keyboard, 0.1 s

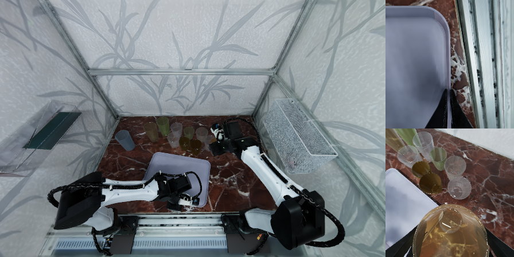R 132 615 389, -27 81 51, 88 0 47, 82. L -58 772 141, 26 96 -7, -20 -1 -98, 4. Camera 799, 0 77 64, 100 0 0

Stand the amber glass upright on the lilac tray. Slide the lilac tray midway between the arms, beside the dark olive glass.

R> x13 L> d5 f2 s1 q1 x4
